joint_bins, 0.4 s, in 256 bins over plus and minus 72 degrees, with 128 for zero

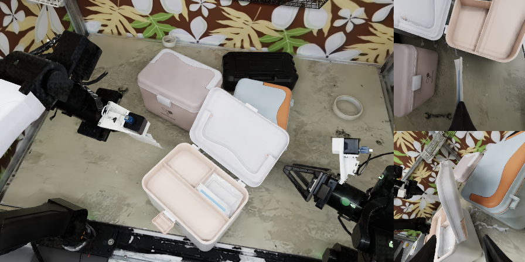R joints -12 22 17 -23 -66 24, 177 -178 195, 52 83 -20, 48 -48 -74, 63. L joints -13 65 69 -74 23 89, 205 192 225, 20 -44 -88, -93 21 -31, 1. Camera -104 -12 755, 52 8 -85, 16 -99 0

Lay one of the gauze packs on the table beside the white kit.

128 128 128 128 128 128 169 154 116 87 162 130 137 0
